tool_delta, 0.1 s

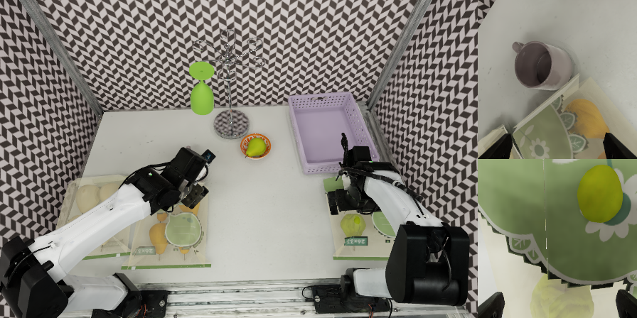R 325 787 332, 16 98 6, 99 -16 0, 94. L -163 689 380, -2 81 59, 73 42 -54, 80. Camera 861, -2 83 55, 100 2 0

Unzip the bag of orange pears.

R491542518501496491500 L439478501477469469505
